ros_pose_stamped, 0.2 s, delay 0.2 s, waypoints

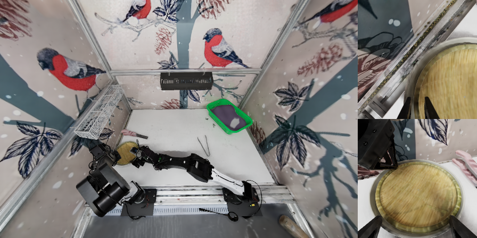R 236 381 47, 31 88 -35, 95 -33 0, 94. L 219 527 48, 39 33 -86, 64 -77 0, 20. Camera -52 63 795, 64 0 -77, -1 -100 -1
right_pose: {position: {x: 0.2363, y: 0.3812, z: 0.0471}, orientation: {x: -0.669, y: -0.478, z: -0.464, w: 0.330}}
right_gripper: {position: 0.0939}
left_pose: {position: {x: 0.2188, y: 0.5267, z: 0.0484}, orientation: {x: -0.907, y: -0.330, z: -0.248, w: 0.090}}
left_gripper: {position: 0.0202}

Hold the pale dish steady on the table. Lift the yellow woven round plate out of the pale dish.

right_pose: {position: {x: 0.2370, y: 0.3802, z: 0.0384}, orientation: {x: -0.674, y: -0.477, z: -0.459, w: 0.328}}
right_gripper: {position: 0.0946}
left_pose: {position: {x: 0.2149, y: 0.5191, z: 0.0300}, orientation: {x: -0.909, y: -0.333, z: -0.235, w: 0.085}}
left_gripper: {position: 0.0199}
